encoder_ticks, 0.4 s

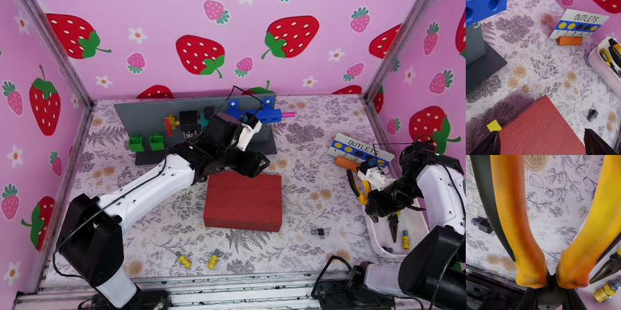R joints -25 78 60 -75 -8 -44, 199 -374 121, 4 14 -99, 31 -94 -12, 24. L joints -41 98 79 -23 18 -10, 332 -50 204, 32 -69 -65, -69 -64 33, 74. Camera -90 42 874, 55 -4 -84, -5 -100 1
1762,2934,2728,1197,1961,1545,24,1584,3159,2946,1790,2252,1931,74

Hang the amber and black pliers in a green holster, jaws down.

1924,2845,2787,1202,1724,1405,0,1638,3000,2815,2006,2532,2151,88
